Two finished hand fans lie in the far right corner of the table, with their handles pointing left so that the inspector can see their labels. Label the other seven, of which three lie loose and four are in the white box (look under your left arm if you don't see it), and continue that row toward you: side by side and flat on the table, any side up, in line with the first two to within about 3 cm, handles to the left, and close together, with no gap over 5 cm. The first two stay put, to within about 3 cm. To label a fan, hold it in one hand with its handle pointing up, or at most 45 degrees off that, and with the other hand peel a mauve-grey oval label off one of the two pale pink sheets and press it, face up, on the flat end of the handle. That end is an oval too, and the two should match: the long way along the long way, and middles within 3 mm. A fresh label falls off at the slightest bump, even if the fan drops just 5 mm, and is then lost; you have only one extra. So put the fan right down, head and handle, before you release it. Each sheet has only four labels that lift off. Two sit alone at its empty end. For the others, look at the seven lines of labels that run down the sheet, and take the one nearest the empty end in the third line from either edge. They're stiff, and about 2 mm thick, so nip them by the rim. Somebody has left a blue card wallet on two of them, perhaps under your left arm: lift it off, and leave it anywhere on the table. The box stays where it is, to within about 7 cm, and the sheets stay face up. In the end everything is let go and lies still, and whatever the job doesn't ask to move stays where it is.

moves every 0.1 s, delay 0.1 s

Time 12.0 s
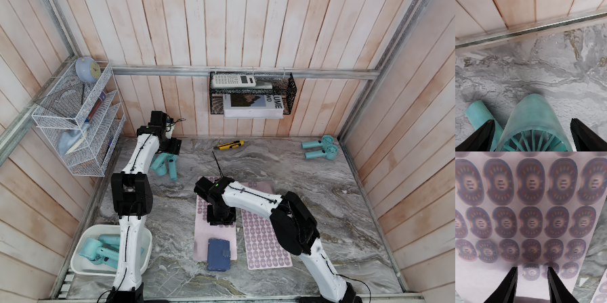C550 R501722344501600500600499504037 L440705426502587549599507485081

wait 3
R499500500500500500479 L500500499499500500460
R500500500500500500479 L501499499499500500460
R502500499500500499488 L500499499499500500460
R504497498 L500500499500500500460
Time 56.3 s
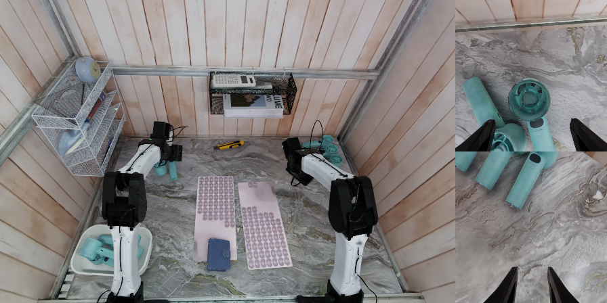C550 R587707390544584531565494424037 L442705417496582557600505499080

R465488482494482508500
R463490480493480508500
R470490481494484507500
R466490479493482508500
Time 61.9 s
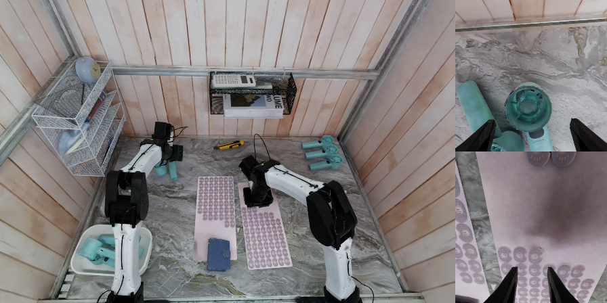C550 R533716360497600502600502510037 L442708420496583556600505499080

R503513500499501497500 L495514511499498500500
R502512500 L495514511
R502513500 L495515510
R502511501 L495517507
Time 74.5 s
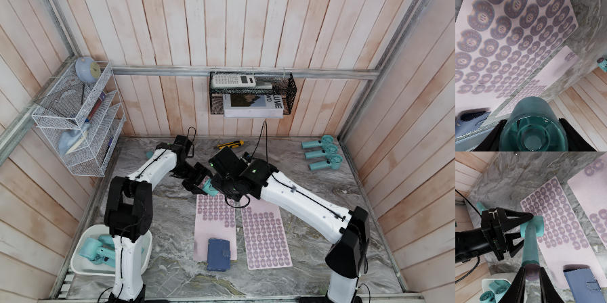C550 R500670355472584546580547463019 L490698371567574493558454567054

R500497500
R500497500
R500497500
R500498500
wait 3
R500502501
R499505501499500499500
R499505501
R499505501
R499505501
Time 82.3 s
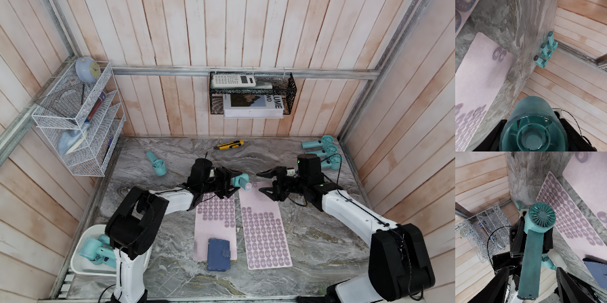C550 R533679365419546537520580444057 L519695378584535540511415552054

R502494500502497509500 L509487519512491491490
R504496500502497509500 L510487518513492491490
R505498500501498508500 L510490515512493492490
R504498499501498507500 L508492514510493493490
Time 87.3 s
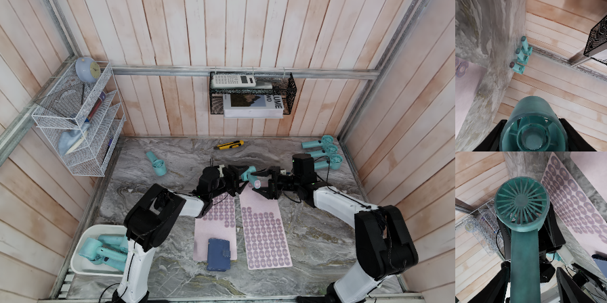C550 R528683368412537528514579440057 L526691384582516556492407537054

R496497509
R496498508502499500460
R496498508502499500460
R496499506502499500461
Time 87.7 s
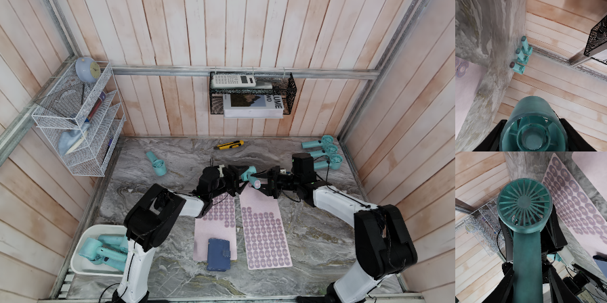C550 R527682369412537529514579441035 L526692384582516555493408537054

R498502503500499500470 L501498499
R499501502501500500470 L502498499
R499501501501500500470 L502498498
L503498498
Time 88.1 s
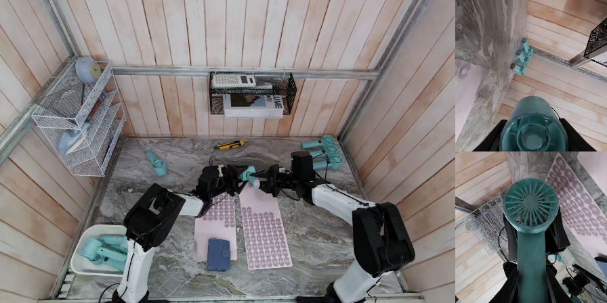C550 R527682370411536528514580441031 L525692385581516556493408538054

L503498498
L503498498
L502498498
L502498498
L502498498
L502498498
L502499498
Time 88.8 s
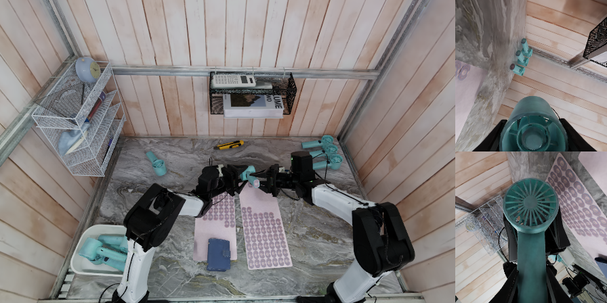C550 R527682370411536528514580442031 L525692385581516557493407537054

L502499498
L502499498501501500528
L502499498500501500528
L502500498500501500525
R501499498 L496506502
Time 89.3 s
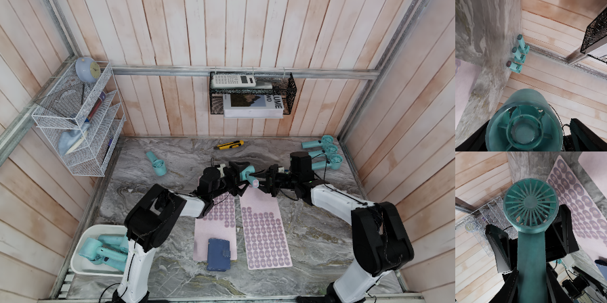C550 R526683370412537529514580442031 L528689384582513555491407535080

R502496499 L491509506497498503500
R502496499 L492510505497499503500
R502496499 L486508500497498503500
R501496499 L480506495496498503500
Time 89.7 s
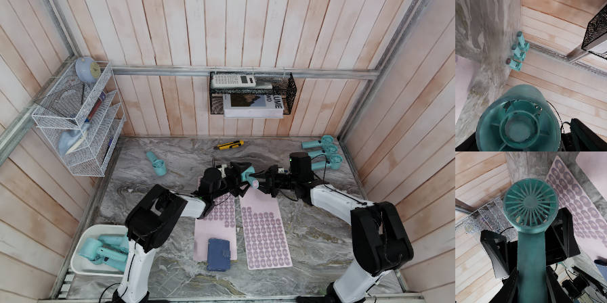C550 R526683370412537529514580441031 L528689383583513555491407535080

R500496498 L471503485496497504500
R499496498 L465500477496497505500
R499496498 L473501482497498504500
R505496500499501498490 L470504491498500509500
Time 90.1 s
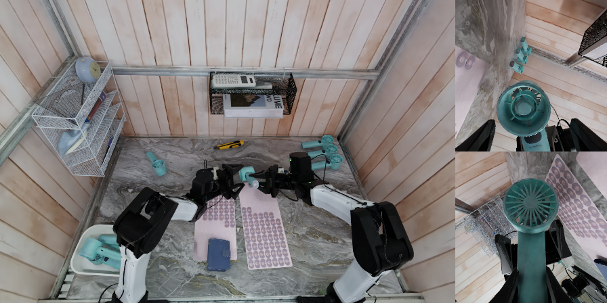C550 R526683370412537529514580441031 L519688380580516557492408538080

R510496502498503495490 L465510497498503514500
R510495503499503495490 L469516496496503514500
R519490509500506490490 L468518497496505517500
R528487514501509485490 L471522497496507519500
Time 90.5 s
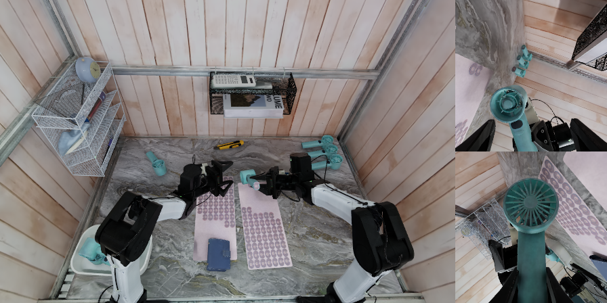C550 R527685369413541527516576437031 L509685381578522559499407536080

R537487517500513480490 L467523500495509522500
R543491516498514477490 L464517504497509523500
R546499513496515474490 L462513505498509524500
R548506511494515473490 L463514501497510524500
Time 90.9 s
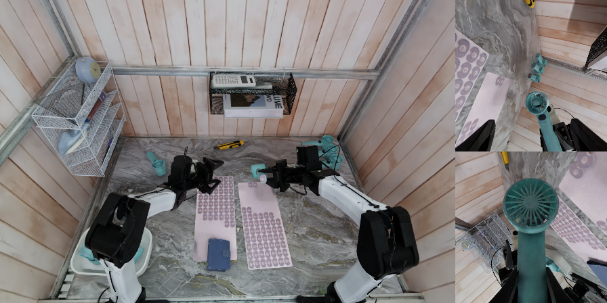C550 R536681374423553535521573435031 L498689384575537555518409538080

R549510509493515472490 L463517498496511524500
R550511509492516472490 L462519497495511524500
R551512510492516472490 L462521497495511524500
R552516510491516471490 L462523497494511524500
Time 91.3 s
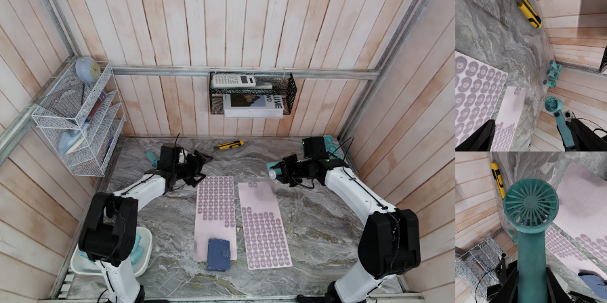C550 R548680378442570541527564428031 L486687389568552551539415535080

R553521511490516471490 L462527497493511524500
R554523510489516471490 L460534497491510525500
R555522509489516471490 L458538496490509526500
R555519508490516470490 L458537496490508526500
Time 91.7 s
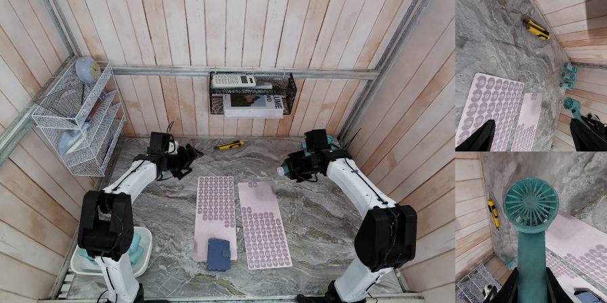C550 R560683382465584542530553420031 L474686393560564548558424529080

R556518508490516470490 L457534497490508526500
R557517508490517470490 L457532498491508526500
R558517507490517470490 L455531498491508526500
R560517506490518469490 L455531497490508525500
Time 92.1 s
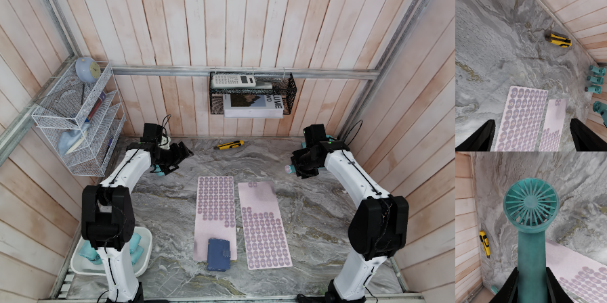C550 R572687386490591539530540414031 L462688396547576544575439526080

R560516505490518469490 L455531497490508525500
R560515505490519469490 L455530498490508525500
R560515504490519468490 L455530497490508525500
R561514502490519468490 L454529498490508525500
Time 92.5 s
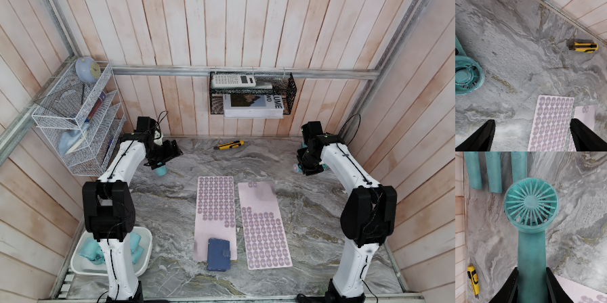C550 R585691391516593533525528407031 L449690400531585542588457522080

R561515501489519468490 L455530498490508525500
R562515500489519467490 L455531498490507524500
R562517500489518467490 L463537498489506521500
R559518497489517467490 L471541497488505517500
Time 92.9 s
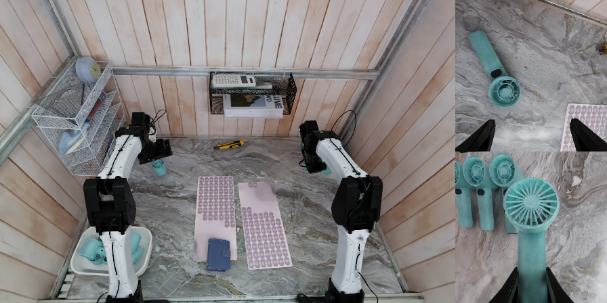C550 R597697396540589523516518403031 L437692403515591540596477517080

R548512493490514472490 L481538495489504512500
R539512492490511476490 L489536493489503507500
R532510491491508479490 L493531493490502505500
R528510493492507481490 L495528494491501503500
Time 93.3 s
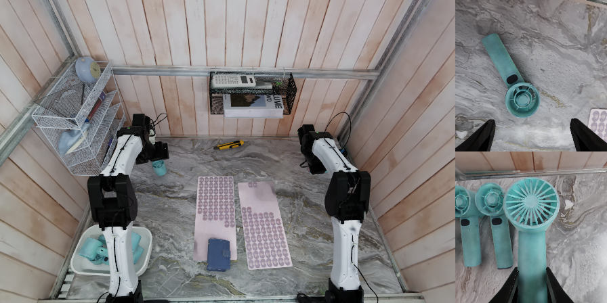C550 R607704398556582513507511401031 L433698405507593536598487514080

R527512491491506482490 L495528494492501503500
R524508491492505484490 L496527492492500502500
R521506490492504486490 L496525492492500502500
R519503490492503487490 L496525492492500502500
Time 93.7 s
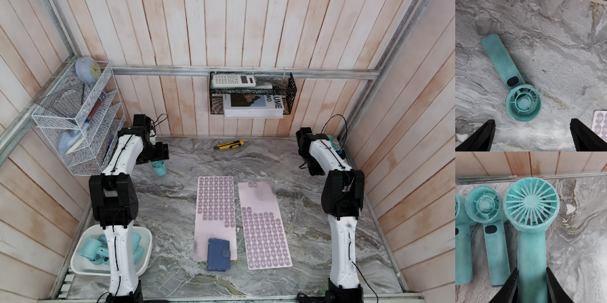C550 R610709399561579509504508400031 L432699405507593535598488513080

R517503491493503487490 L496524492492500502500
R517505490492503488490 L496524492492500502500
R517507489492502488490 L496523492492500502500
R516507489492502488490 L497520492493500502500
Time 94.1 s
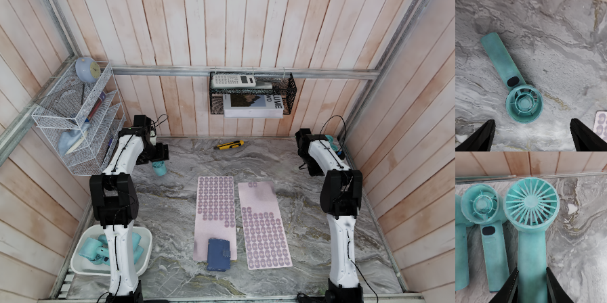C550 R610711400561579508504507400031 L432701405506594534598489513080

R516504489492502488490 L498512494495500501500
R516503489493502488490 L498503497
R516501489493502488490 L499498499
R516498489494502488490 L499498500
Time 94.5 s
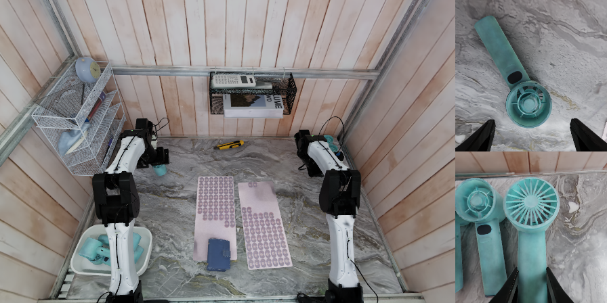C550 R610713400561579507504505400031 L431706403505596528599491514080

R516498489494502488490
R516498489494502488490
R515498489494502489490
R513498491495501491490
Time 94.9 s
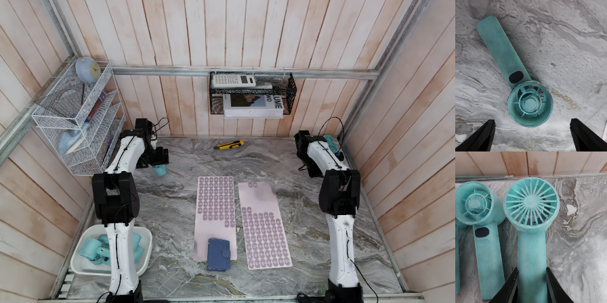C550 R611713399564577505503504400031 L431706403505596528599491514080

R510495495497501493490
R507493498499500495490
R504495500500500497490
R501497501
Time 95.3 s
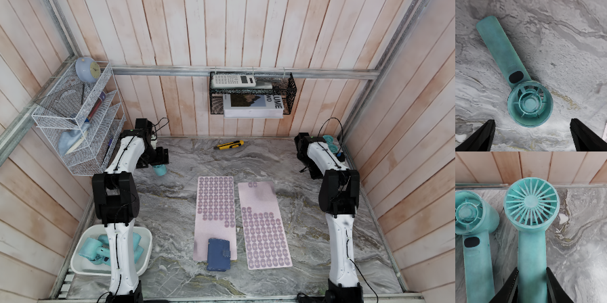C550 R614713397569573501502500400031 L431706403505596528599491514080

hold
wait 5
R499502502
R498505504
R498507504
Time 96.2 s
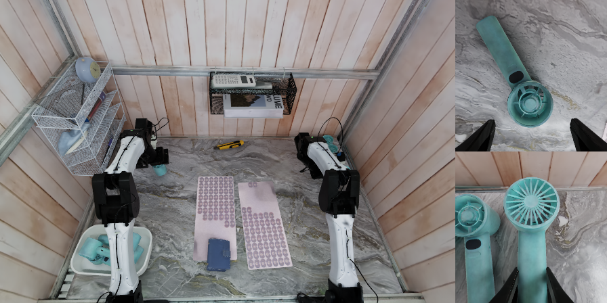C550 R615712397570572501502500400031 L431706403505596528599491514080

R498510505
R498513504
R498513504499499501490
R498513503
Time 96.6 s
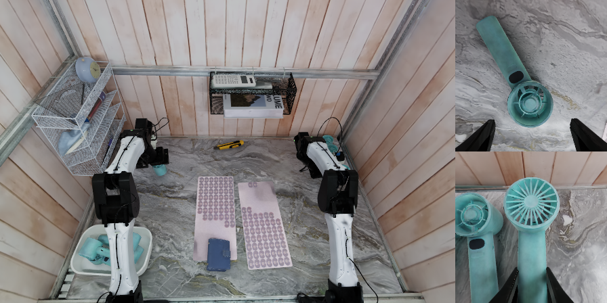C550 R615714398570572502502501400031 L431706403505596528599491514080

R498512504
R498512505
R497514505
R497514504499499502490
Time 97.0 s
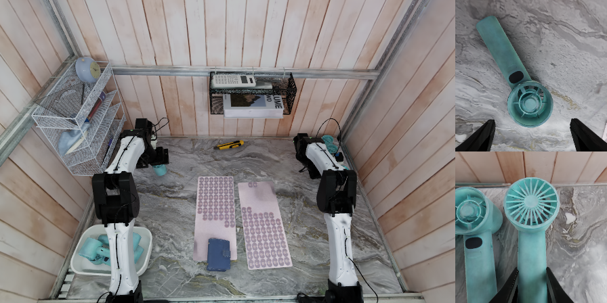C550 R615716399570572501502500400031 L431706403505596528599491514080

R497512504
R497512503
R497513502
R498515501
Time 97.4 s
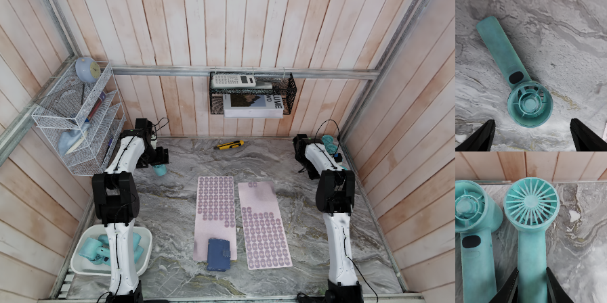C550 R615718400570572502502500400031 L431706403505596528599491514080

R498517500498499502490
R497520499497499502490
R498522498496499502490
R497519498497499502490
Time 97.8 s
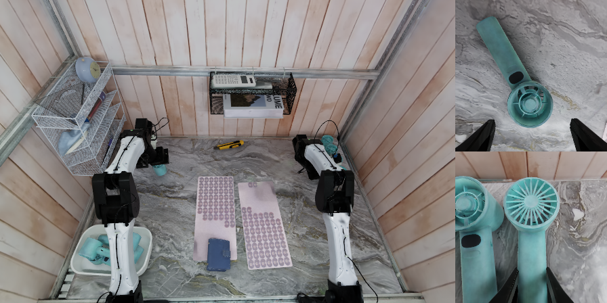C550 R615719400570572502502500400031 L431706403505596528599491514081

R497516499497499502490
R497516499497499502490
R497516499497499502490
R497516499498499502490
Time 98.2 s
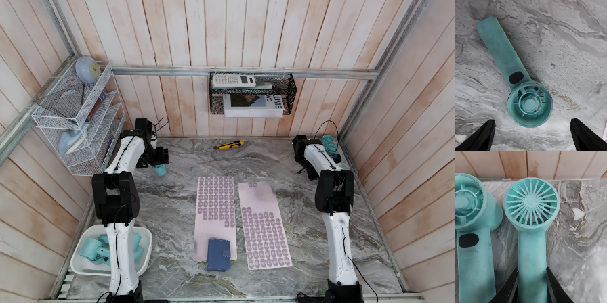C550 R615720400570572501502500400031 L431706403505596528599491514081

R497516498498499502490
R500500500500500500490
hold
hold
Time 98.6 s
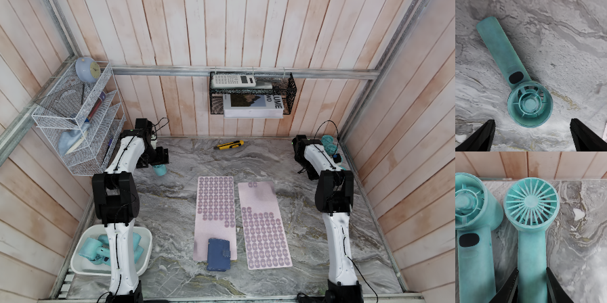C550 R615720400570572502503499400031 L431706403505596528599491514081

hold
R500500500500500500520
R500500500500500500520
R500500500500500500518
hold
R500497500
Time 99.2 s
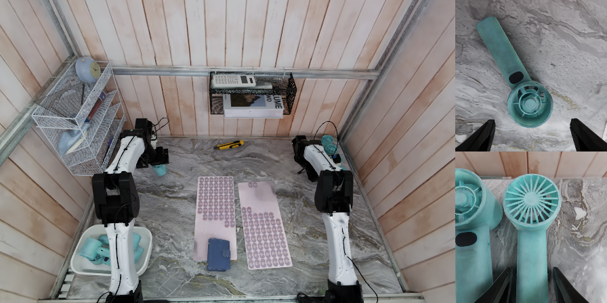C550 R615720400570572501503499400049 L431706403505596528599491514081

R500497500
R500485500503500500500
R500474500505500500500
R500456500508500500500
R500434502513500501500
R487429500513496502500
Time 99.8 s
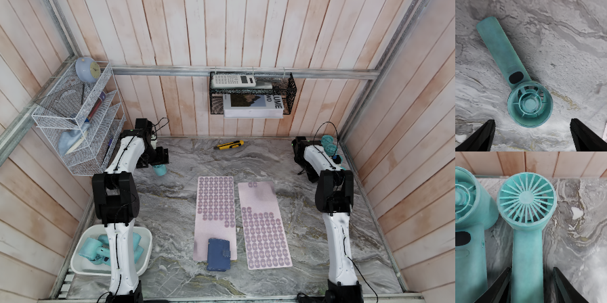C550 R615719399570572501503499400049 L431706403505596528599491514081

R475435494510491504500
R474456491506491504500
R464477490501487505500
R457491489498485507500
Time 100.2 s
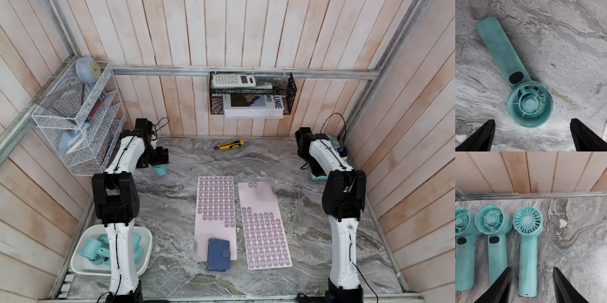C550 R611703397569572510508507401049 L431706403505596528599491514081

R455495487496484508500
R452491487497483509500
R452487488498483509500
R454486487498483509500
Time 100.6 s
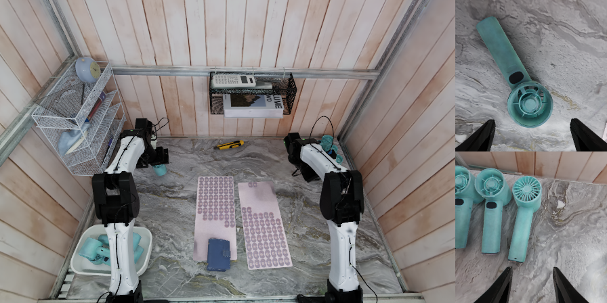C550 R599705392564575514522499403049 L431706403505596528599491514081

R453488487497483510500
R452491485496483510500
R453492485496483510500
R452492483496483510487
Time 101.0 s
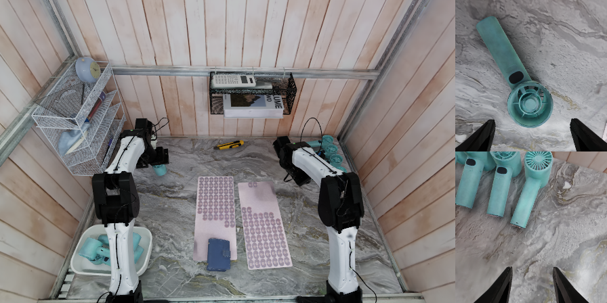C550 R586705387558579519538495408049 L431706403505596528599491514081

R451491483496482510487
R453490483496483510493
R452491482495483510500
R452492481495483510500
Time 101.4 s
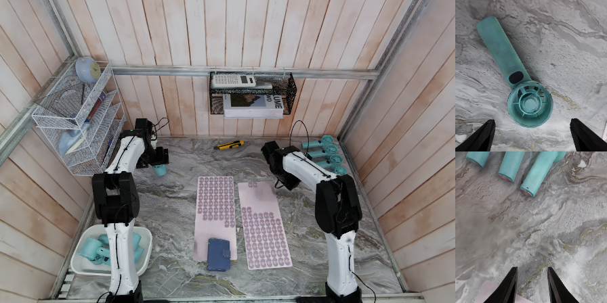C550 R573706382550584523553491416037 L431706403505596528599491514081

R454492481494483510500
R453492479493483510500
R453491478493483510500
R454491477493483510500
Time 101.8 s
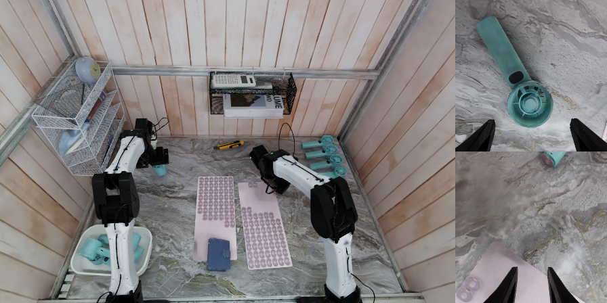C550 R559708378541588524566489426037 L431706403505596528599491514081

R453490477493483510500
R452490477493483510500
R454489477493483510500
R452489478493483510500
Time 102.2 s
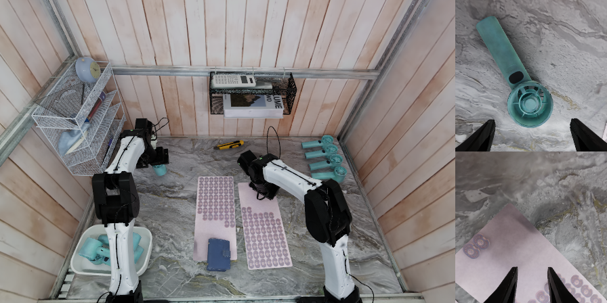C550 R547709372533591523578487439037 L431706403505596528599491514081

R451489479492483510500
R452491480492483510500
R452495478491483509500
R453502475489482508500
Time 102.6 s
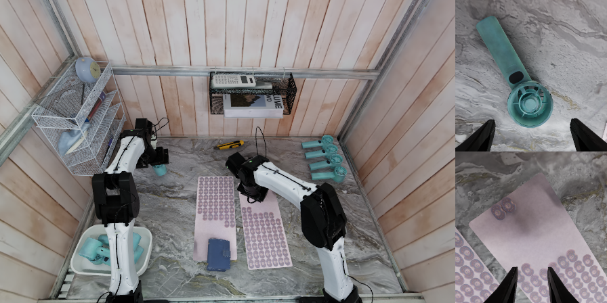C550 R531706366521595524589491455037 L431706403505596528599491514081

R454505474488483507500
R453505473488482507500
R453504473489482507500
R455503474489483507500
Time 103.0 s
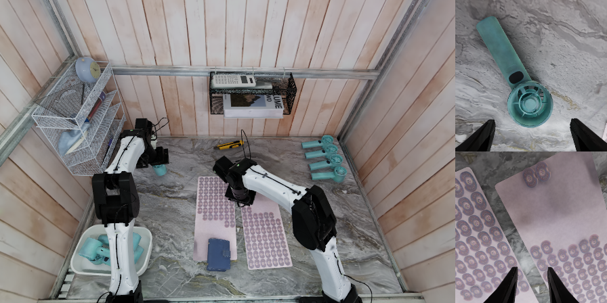C550 R520708362515597519595492468037 L431706403505596528599491514081

R454502474489482507500
R454502474488482507500
R455502473488482507500
R459505475489484507500
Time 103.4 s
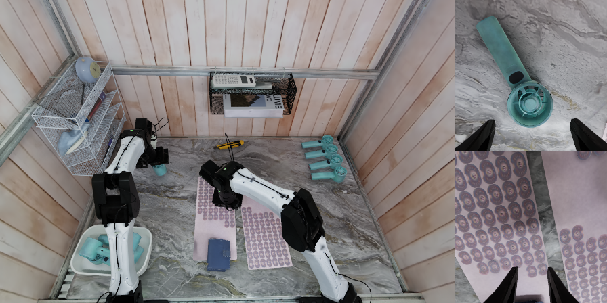C550 R506709357507599514599495485037 L431706403505596528599491514081

R465506477490486506500
R471506481491489505500
R475504485492491504500
R479503486493492504500
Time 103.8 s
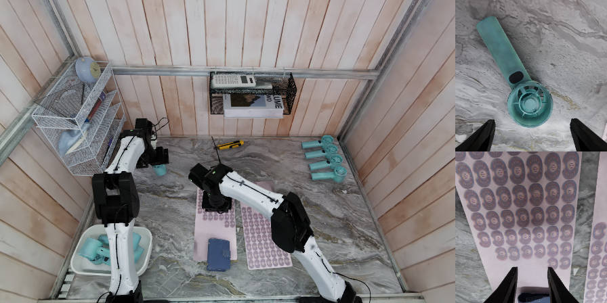C550 R496711353502600509600498497037 L431706403505596528599491514081

R484503489494494503500
R487504490494495503500
R488505493495497503500
R488505493496497503500
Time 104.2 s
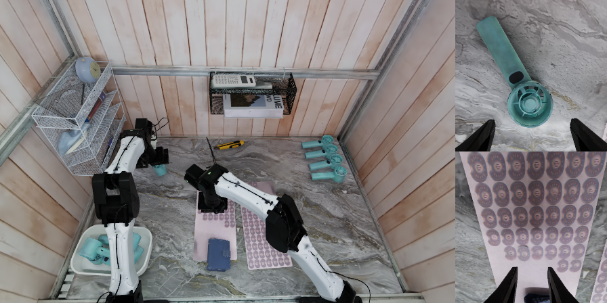C550 R493713353501600507600499501037 L431706403505596528599491514081

R489505494496498502500
R488504494496497503500
R489502493496497503500
R492501491496498502500
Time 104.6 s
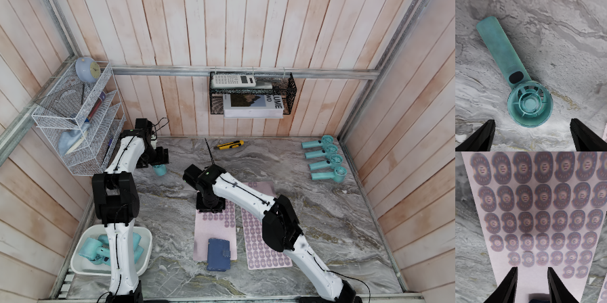C550 R491715354501600507600499501037 L431706403505596528599491514081

R493499491496498502500
R493499491497498503500
R494499490496498503500
R494499490496498503500
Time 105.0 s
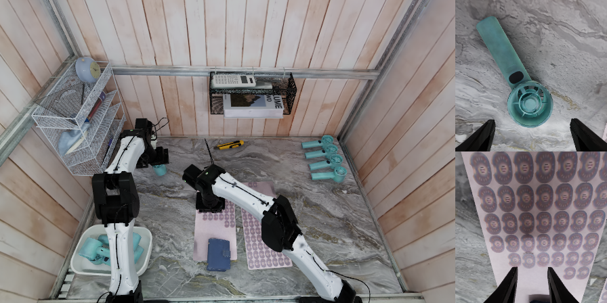C550 R491715354501600506600499501037 L431706403505596528599491514081

R494498492497498503500
R495498495
R497497497
R499497499
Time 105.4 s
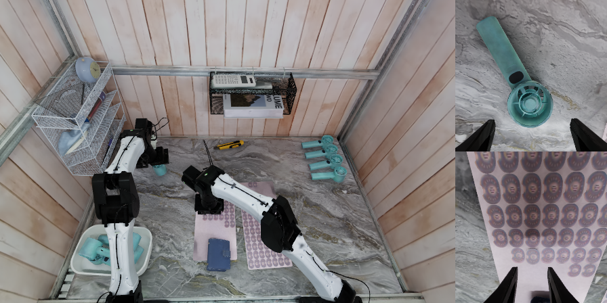C550 R489716352499600503600501503037 L431706403505596528599491514081

R500497501
R501498501
R501497501
R501498501
R501497501
R501497501
R500497502
